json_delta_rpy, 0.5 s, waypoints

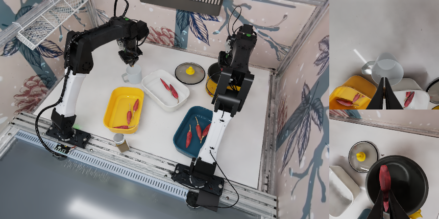R 512 -279 163, 37 24 -90, 27 -95 -15, 11. L 427 172 113, 8 15 -99, 81 -59 -2, 4. Camera -252 -246 842, 53 18 -83, 33 -94 0

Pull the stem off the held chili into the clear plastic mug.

{"right": {"position": {"x": -3.2, "y": -0.5, "z": -80.6}, "rotation": {"roll": 0.2, "pitch": 0.2, "yaw": 0.0}, "grip": 0.10}, "left": {"position": {"x": -0.8, "y": -6.5, "z": -69.0}, "rotation": {"roll": -0.3, "pitch": -0.1, "yaw": -0.6}, "grip": 0.01}}
